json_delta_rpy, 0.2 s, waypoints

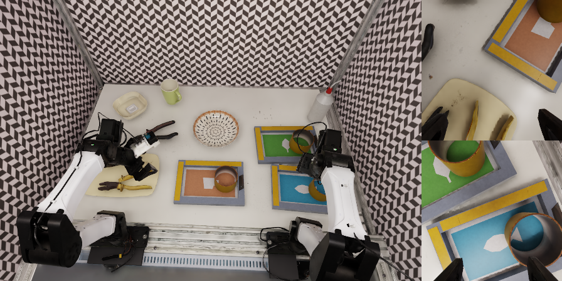R 221 -362 133, 38 -17 -91, -41 -91 0, 61. L 230 217 138, 32 -46 -83, -81 -58 1, 88. Camera -191 -28 926, 55 3 -84, 4 -100 -1

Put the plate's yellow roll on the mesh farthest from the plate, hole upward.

{"right": {"position": {"x": -17.6, "y": 13.0, "z": 9.7}, "rotation": {"roll": 0.4, "pitch": 2.1, "yaw": -2.8}, "grip": 1.00}, "left": {"position": {"x": -0.1, "y": -0.3, "z": 0.1}, "grip": 1.00}}
